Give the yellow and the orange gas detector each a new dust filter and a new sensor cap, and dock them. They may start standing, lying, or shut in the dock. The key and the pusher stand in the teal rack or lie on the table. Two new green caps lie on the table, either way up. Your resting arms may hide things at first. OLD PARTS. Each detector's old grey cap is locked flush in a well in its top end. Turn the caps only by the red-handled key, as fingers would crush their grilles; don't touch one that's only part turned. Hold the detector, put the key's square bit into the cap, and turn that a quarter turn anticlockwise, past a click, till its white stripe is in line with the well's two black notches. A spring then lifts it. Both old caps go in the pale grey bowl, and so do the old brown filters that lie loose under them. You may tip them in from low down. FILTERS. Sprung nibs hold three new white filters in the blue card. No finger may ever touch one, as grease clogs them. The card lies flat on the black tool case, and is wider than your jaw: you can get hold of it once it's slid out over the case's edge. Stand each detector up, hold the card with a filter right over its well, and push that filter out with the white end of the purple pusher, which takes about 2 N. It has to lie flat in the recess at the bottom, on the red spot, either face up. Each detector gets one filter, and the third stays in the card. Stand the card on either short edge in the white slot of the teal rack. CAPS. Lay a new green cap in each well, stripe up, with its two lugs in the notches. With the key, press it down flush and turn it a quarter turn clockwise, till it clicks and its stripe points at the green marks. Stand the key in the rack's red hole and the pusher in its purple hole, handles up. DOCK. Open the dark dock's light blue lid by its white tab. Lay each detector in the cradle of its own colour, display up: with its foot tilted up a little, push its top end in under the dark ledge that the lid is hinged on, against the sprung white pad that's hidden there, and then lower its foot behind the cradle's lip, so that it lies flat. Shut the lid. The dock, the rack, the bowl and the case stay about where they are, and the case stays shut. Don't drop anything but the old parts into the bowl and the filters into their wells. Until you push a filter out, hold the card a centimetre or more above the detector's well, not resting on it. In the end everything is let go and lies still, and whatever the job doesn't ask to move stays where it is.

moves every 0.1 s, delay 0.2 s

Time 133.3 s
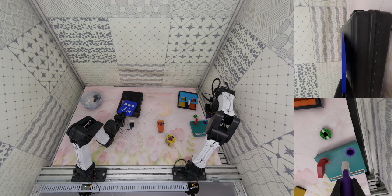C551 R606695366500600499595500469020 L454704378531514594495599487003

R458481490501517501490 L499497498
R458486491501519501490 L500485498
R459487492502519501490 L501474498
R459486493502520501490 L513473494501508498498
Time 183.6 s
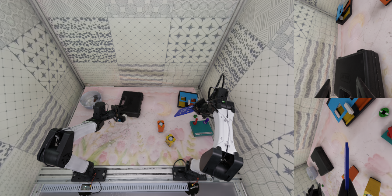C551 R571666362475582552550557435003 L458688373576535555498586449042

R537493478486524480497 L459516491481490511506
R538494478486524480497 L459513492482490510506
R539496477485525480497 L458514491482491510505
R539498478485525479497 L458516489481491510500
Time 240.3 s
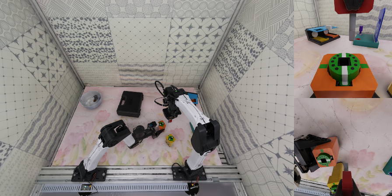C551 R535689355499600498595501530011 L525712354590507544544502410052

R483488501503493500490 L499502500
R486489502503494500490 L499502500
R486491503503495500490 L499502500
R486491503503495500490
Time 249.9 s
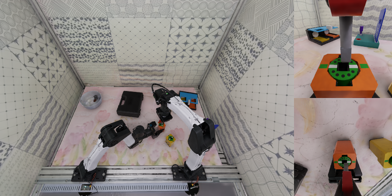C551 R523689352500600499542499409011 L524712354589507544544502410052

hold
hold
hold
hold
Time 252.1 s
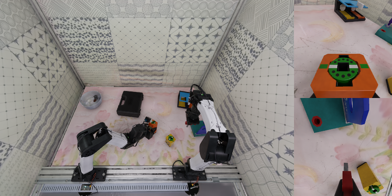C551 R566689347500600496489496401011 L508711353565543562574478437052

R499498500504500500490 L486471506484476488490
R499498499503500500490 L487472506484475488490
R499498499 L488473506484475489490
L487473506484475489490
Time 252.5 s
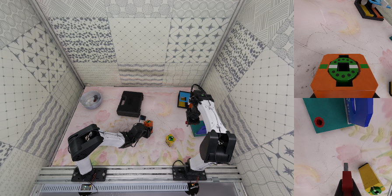C551 R567689348500600498489498401011 L500711353551555565586468459052

L487474505484476489490
L487474505484476489490
L487474506484475490490
L487474507485475490490
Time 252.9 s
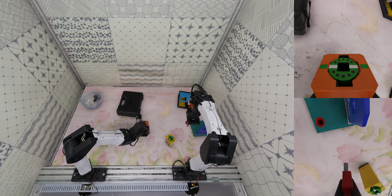C551 R567688348500600500489500401011 L493712352537569562592464485052

L487474507486475490490
L489473508486476489490
L492473508486476489490
L496472509487476488490
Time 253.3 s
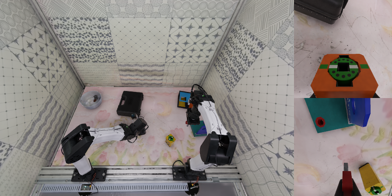C551 R567688348500600500489500401011 L484713351521582553594468514052

L500472510488476487490
L503474511489476487490
L502476512489476487490
L503477512489477488490
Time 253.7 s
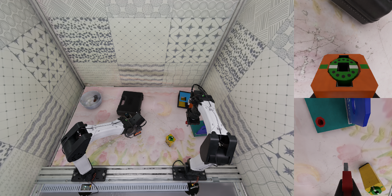C551 R567688348500600500489500401011 L475713349508592538589477540052

L503478512489477488490
L503479513489477488490
L503481512489477489490
L502482512489477490490
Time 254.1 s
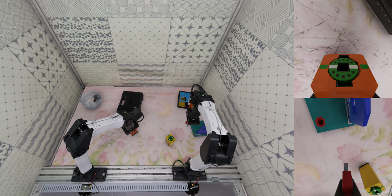C551 R567688348500600500489500401011 L468713349500598520578487562052

L502490512489477491490
L502496512490478491490
L508496513495483491490
L513498514500487491490
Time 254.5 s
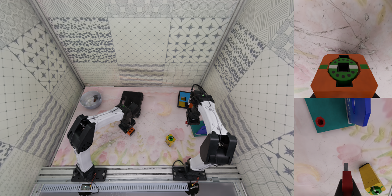C551 R567688348500600500489500401011 L461714348498600500562501578052

L519497517505491491490
L521498520507493491490
L520500521507493491490
L518501521508494492490
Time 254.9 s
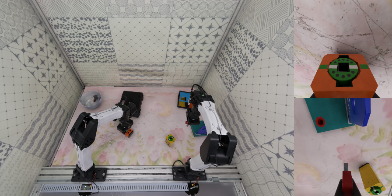C551 R567688348500600500489500401011 L458718346498599489554510583052

L518500521508494492490
L518497521509495492490
L519494521510495492490
L519497521510495493490
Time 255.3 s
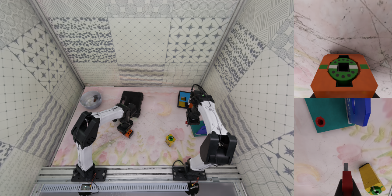C551 R567688348500600500489500401011 L458720346499599487552512584052

L519500521510496493490
L519503521510496493490
L519503521510496493490
L519503521510496493490
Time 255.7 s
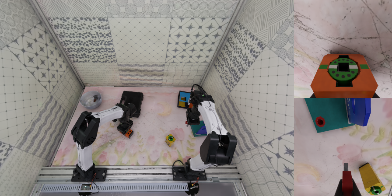C551 R566688348500600500489500401011 L458720346499599486552512585052

L518502521510496494490
L518502521511496494490
L518502521511496494540
L518502521511496494540
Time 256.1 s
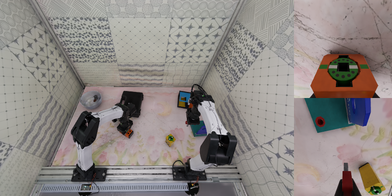C551 R566688348500600500489500401011 L458720346500599485551512585052

L518500522511496494528
L518495522510497494500
L516495520510498495500
L512494515507499496500
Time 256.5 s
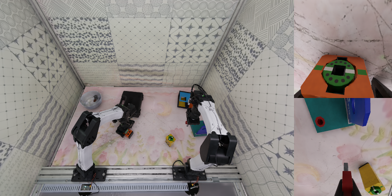C551 R566688348500600500489500401011 L459722347502599488549510586091

L508494511505500498500
L505495508503500498500
L502496505
L501498501
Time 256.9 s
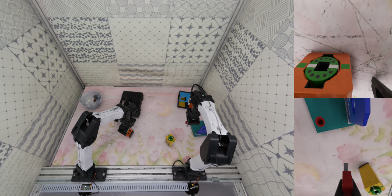C551 R566688348500600500489500401011 L462722351505600494548503588091

L500499500
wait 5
L499496500
L499493500
L499490500
L499487499
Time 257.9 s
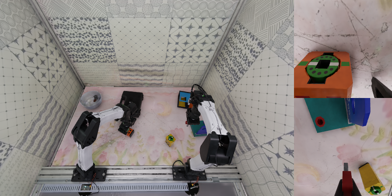C551 R566688348500600500489500401011 L463721352506600495548502588091

L498485498
L497483497
L496480496
L496477496
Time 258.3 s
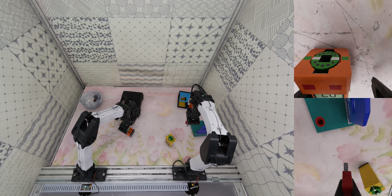C551 R566688348500600500489500401011 L463719353506600495548501588091

L497474496501502500500
L497471495502502500500
L501471492505505501500
L503471490507508501500
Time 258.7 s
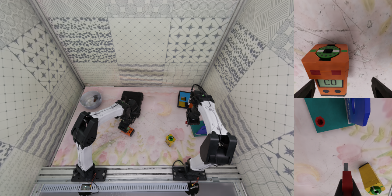C551 R566688348500600500489500401011 L463714353506600496548501588091

L510474486512513502500
L514476485515516502500
L515481485518517502500
L515487486519517502500
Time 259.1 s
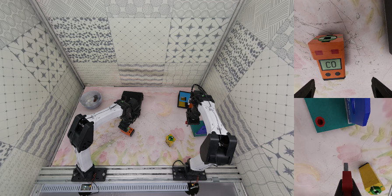C551 R566688348500600500489500401011 L467706351506600504555493583091

L515490489521517503500
L517490492522517502500
L518490494523517502500
L518491495523517501500
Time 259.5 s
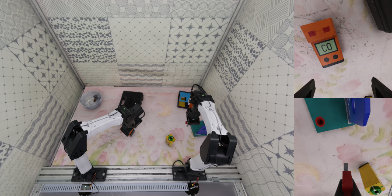C551 R566688348500600500489500401011 L473702345507598520570481569091

L518494495524517501495
L519495495524518500495
L520497496524518500500
L522497498525517499500
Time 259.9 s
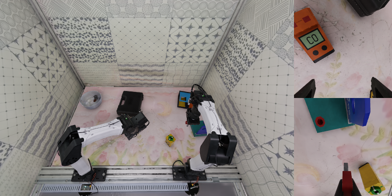C551 R566688348500600500489500401011 L480701341511592537582470550089

L524498498525517499500
L525498498525517498500
L525496498526517498500
L525494497526518497500
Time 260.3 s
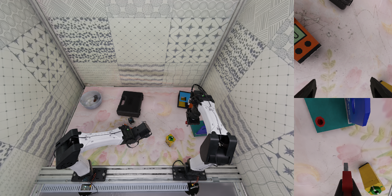C551 R566688348500600500489500401011 L487704337518584551590465527088

L526493497526518497495
L527492497526518496495
L528491497526517496495
L528494495526517497500
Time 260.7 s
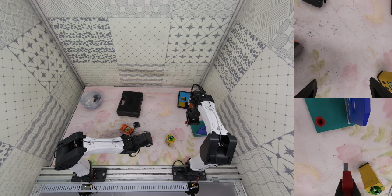C551 R566688348500600500489500401011 L493707334529573562593463501084

L528497494525517497500
L527499493525518498500
L527497493525518498500
L528494492525518497500
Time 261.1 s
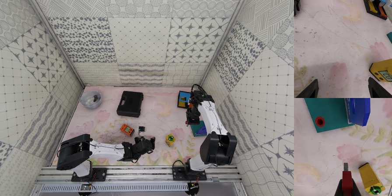C551 R566688348500600500489500401011 L501708330542559569590465475081

L529492491525518496500
L528492490525518496500
L527491489525519495500
L527490487525520495500
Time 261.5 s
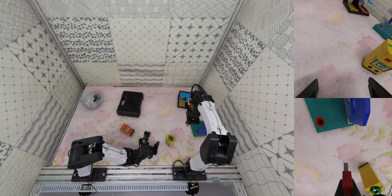C551 R566688348500600500489500401011 L509711327554545571584474452081

L520487489518515495500
L520486487517515495500
L518485487516515495500
L517491487515515496500
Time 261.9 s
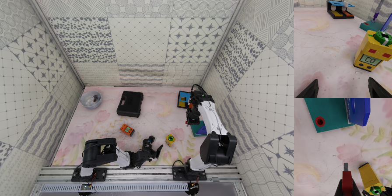C551 R566688348500600500489500401011 L516713325565533569576485436081

L512493489511512497500
L512490489510511496500
L511489490510510495500
L512493489510510496500
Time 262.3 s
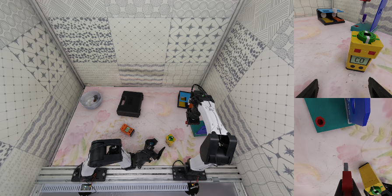C551 R566688348500600500489500401011 L519712323572525565569493428081

L512494489509510496500
L513491489509511496500
L512489490509510495500
L509489491507508495500
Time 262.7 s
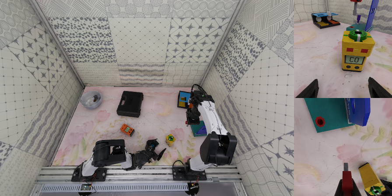C551 R566688348500600500489500401011 L522713322575521562564499423081

L506490493505506496500
L504490494503504496500
L503491495502504496500
L503491495502504496500
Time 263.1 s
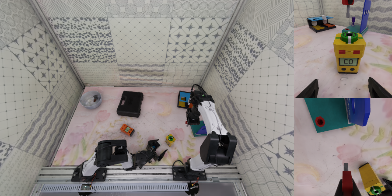C551 R566688348500600500489500401011 L524713321578518559560502420081

L503491495502504496500
L502493496502503496500
L501495497501502497500
L500499498
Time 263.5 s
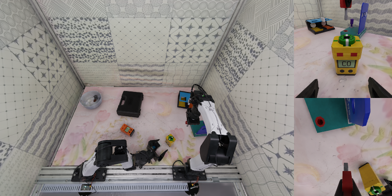C551 R566688348500600500489500401011 L524711320580516558558502419081

L499502499
L498504499
L498505500
L498504500
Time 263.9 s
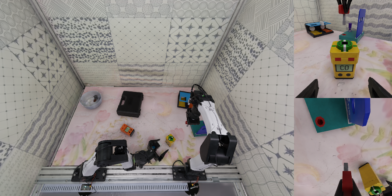C551 R566688348500600500489500401011 L525710319581513557557501418081

L498503500
L499502500
hold
hold
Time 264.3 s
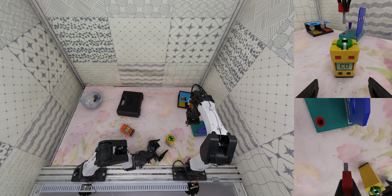C551 R566688348500600500489500401011 L525710319581514557557501418081

hold
R498499499500495500490 L504501503
R496499497500491500490 L509502506
R493499495500483500490 L518502512501500499494
R491498493500478500490 L527502516501500497494
R490497490500474500490 L531502520502500496500
R489497489500473500490 L530502522503500496500
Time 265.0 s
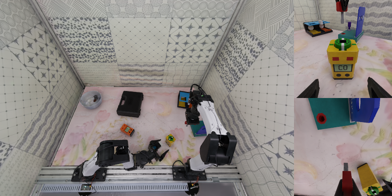C551 R565688348500600500498500400011 L528711320582513556557501418077

R489497488500472500490 L525501519503500497500
R489498489500471500490 L520500516502500498500
R490498489500471500490 L512498510
R490498489500471500490 L507498507
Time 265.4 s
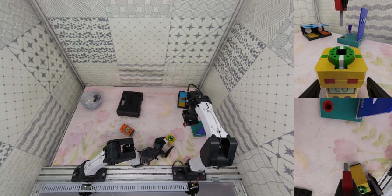C551 R561687345500600500523500403011 L536713326582508557557500418076

R490498489500471500490 L504500505
R490498489500471500490 L503500505
R490498490500471500490 L503500505
R490498490500471500490 L503499505
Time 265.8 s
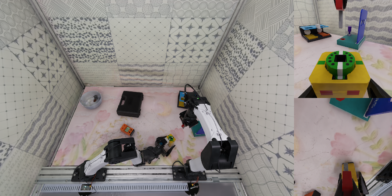C551 R558687343500600500549500413011 L538712327582507557557500418076

R490498490500471500490 L502500504501500500465
R490498490500471500490 L501500502501500500465
R490498490500471500490 L501501501500500501480
R490498490500471500490 L500501500500500500490
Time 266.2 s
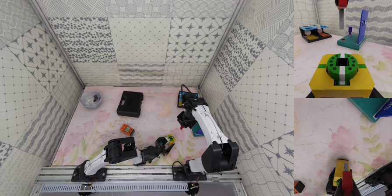C551 R554686340500600500571500430011 L538712328582507557557500418056

R490499490500471500490 L500501500500500500489
R490499490500471500490 L500501500500500500489
R490499490500471500490
R491498490500471500490
